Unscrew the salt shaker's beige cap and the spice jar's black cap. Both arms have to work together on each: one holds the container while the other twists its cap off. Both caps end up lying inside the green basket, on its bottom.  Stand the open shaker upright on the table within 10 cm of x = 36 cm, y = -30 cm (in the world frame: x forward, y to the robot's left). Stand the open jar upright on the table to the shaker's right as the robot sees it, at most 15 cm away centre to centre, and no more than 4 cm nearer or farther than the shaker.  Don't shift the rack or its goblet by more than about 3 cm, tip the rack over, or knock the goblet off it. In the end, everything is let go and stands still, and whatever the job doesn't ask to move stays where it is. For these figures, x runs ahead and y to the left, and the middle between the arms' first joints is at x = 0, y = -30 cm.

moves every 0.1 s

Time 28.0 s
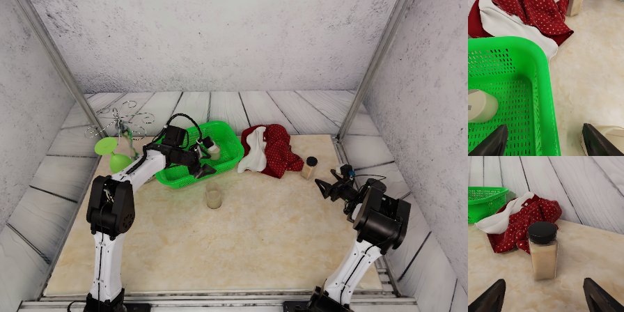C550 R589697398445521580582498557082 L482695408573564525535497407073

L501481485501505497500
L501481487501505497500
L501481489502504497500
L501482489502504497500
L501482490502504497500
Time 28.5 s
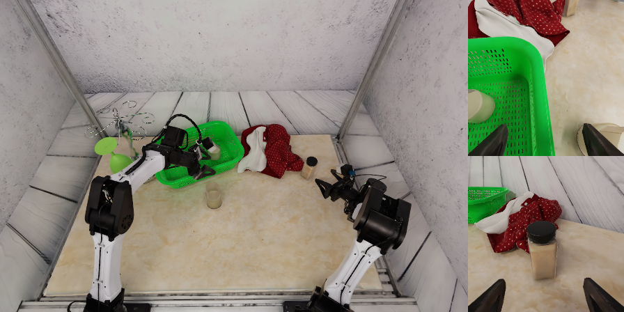C550 R589697398444522580582499557082 L482694406574563524534496406073

L501483492502503497500
L501488495501502498500
L500497497
L500504498
L500506499
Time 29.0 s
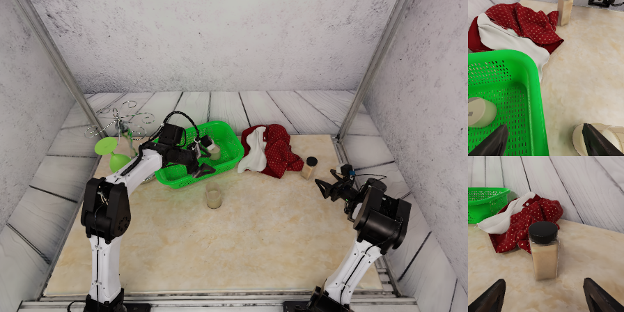C550 R589697398443521580581499558082 L483689404576561523531498405073

L500505500
L500504501
L500503501
L500503501
L500503501
L500503501
L500503501
L500503501
L500503501
L500503501
L500503501
L500503501
L500502501
L500502501
R492503511503500502500 L500502501
R483506523506500504500 L500502501
R481507527507501505500 L500502501
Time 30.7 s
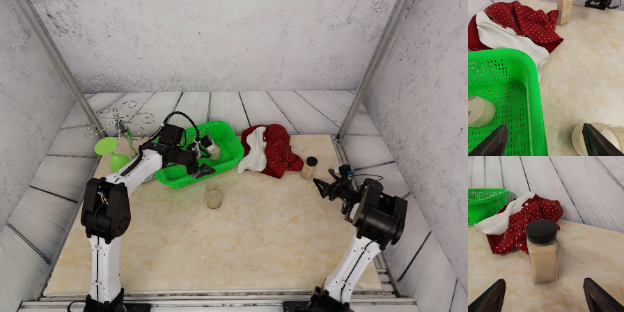C550 R586700401442519579581501559082 L483689404576561523531497405073

R479501529506501503500 L500502501
R484491530507503501500 L500502501
R491486527507504499500
R493490523505504500500
R495496515502503500500
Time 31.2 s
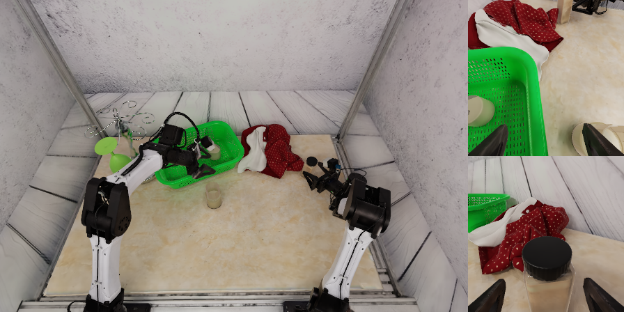C550 R579700410441514580580499560082 L483690404576561523531497405073

R497498511501503501500
R499498507
R500498505
R500498504500502500489
R500498503501502500489
